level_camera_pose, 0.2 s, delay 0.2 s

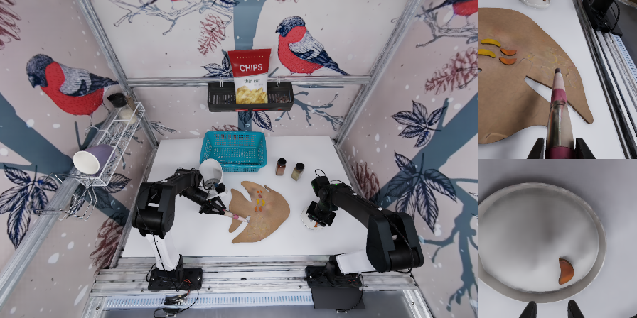R 338 845 330, 1 100 -5, 80 -4 -59, 24. L -73 789 360, 81 52 -28, -11 -33 -94, 24. Camera 891, 0 77 63, 100 0 0
R585711333501600495580496441024 L482697340581552472489467406024

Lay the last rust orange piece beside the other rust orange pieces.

R588714332500600499580499439023 L482697340581552473489467406000
